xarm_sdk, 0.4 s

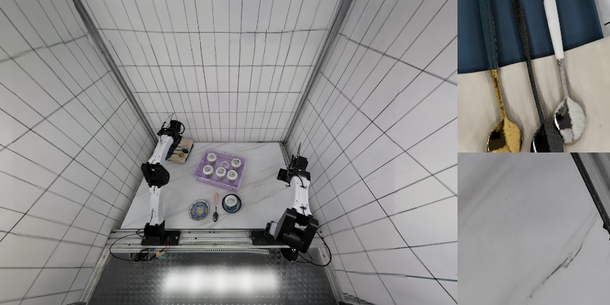R 286 -436 159, 43 -21 -88, -43 -90 0, 86. L 572 323 175, 46 36 -81, 86 -39 31, 27. Camera -127 -78 901, 64 0 -77, 0 -100 0
right.set_servo_cartesian([286.0, -436.0, 159.3, 179.9, -28.3, -25.5])
right.set_gripper_position(794)
left.set_servo_cartesian([571.6, 323.1, 175.0, 158.9, -29.5, 76.3])
left.set_gripper_position(247)

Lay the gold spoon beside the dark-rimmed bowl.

left.set_servo_cartesian([569.6, 364.5, 115.6, 163.3, -30.3, 82.9])
left.set_gripper_position(242)
